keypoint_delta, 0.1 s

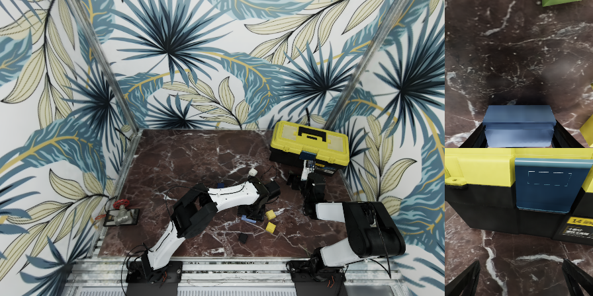R 373 806 497, 10 42 90, 99 3 -12, 93. L 124 865 313, -1 100 -1, 96 0 -26, 63. Camera 885, 1 78 63, 100 -1 0

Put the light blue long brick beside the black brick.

R500500500 L503503496461500511539500489
